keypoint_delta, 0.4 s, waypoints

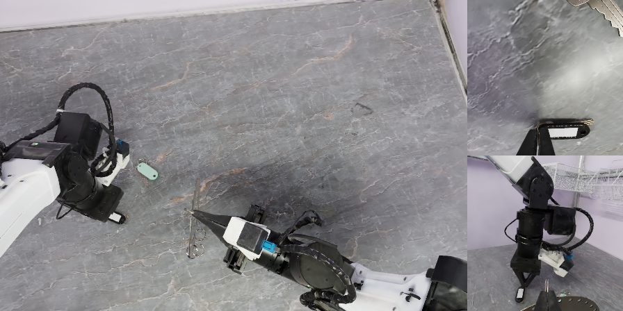R -53 557 94, -91 -13 40, 42 -9 91, 2. L -260 714 141, -2 100 -6, 91 0 -41, 2. Camera 741, 0 94 33, 100 0 0

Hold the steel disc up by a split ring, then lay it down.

R500500500502500504498501496 L500500500496499502505499498
